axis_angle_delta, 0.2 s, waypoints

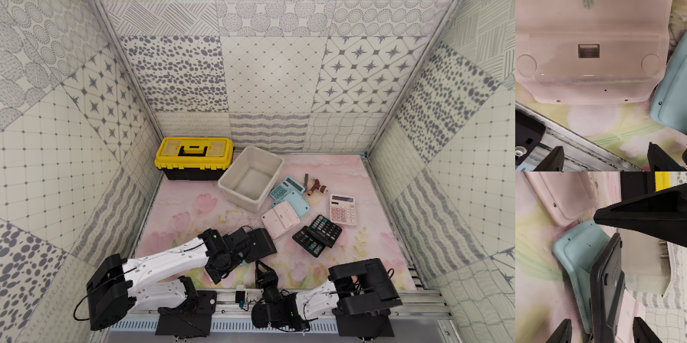R 98 54 60, 86 41 -30, 35 -5 94, 49. L 93 170 67, 2 -2 -100, 64 -77 3, 68. Camera -116 55 883, 64 1 -77, 1 -100 0

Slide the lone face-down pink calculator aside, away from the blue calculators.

right position: -0.2 0.4 0.7; rotation: -0.36 -0.92 -0.14 2.9; gripper: 4.8
left position: -0.4 0.6 0.0; rotation: 0.76 0.65 0.00 2.1; gripper: 6.8
